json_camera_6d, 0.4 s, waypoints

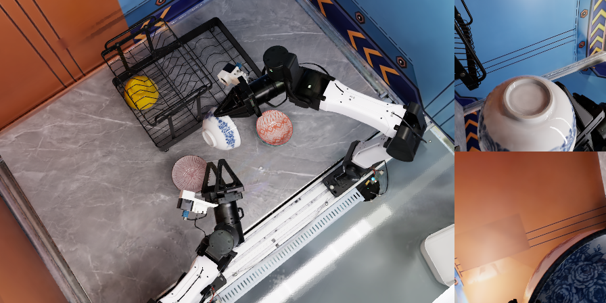R -16 -91 1127, -87 49 3, 27 45 85, 6. L -26 36 1149, -21 -98 3, 34 -10 -94, 88. Camera 1426, 0 -28 -96
{"right": {"position": [-0.016, -0.091, 1.127], "rotation": [-0.403, -0.751, 0.523, 0.273, 0.446, 0.852], "gripper": 0.006}, "left": {"position": [-0.026, 0.036, 1.149], "rotation": [-0.918, 0.184, -0.351, 0.338, -0.103, -0.936], "gripper": 0.088}}

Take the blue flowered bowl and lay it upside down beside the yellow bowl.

{"right": {"position": [-0.016, -0.091, 1.127], "rotation": [-0.405, -0.750, 0.523, 0.274, 0.446, 0.852], "gripper": 0.000}, "left": {"position": [-0.052, -0.029, 1.150], "rotation": [-0.923, 0.205, -0.326, 0.314, -0.090, -0.945], "gripper": 0.088}}
